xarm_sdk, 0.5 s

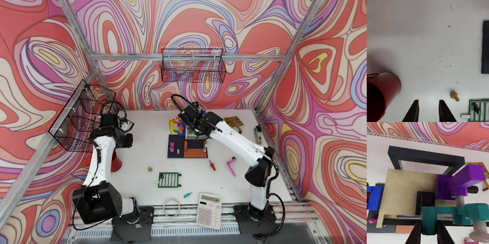R 375 -29 270, 69 -11 -71, 2 -99 17, 17. L 309 347 201, 41 -5 -91, 0 -100 5, 22. Camera -123 65 890, 64 -2 -77, -2 -100 1
right.set_servo_cartesian([374.5, -28.9, 270.3, 166.5, -42.9, 10.5])
right.set_gripper_position(162)
left.set_servo_cartesian([308.8, 347.2, 200.7, 176.9, -23.9, 1.1])
left.set_gripper_position(208)

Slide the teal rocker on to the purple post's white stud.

right.set_servo_cartesian([388.2, -25.8, 268.0, 165.9, -43.7, 10.5])
right.set_gripper_position(0)
left.set_gripper_position(215)
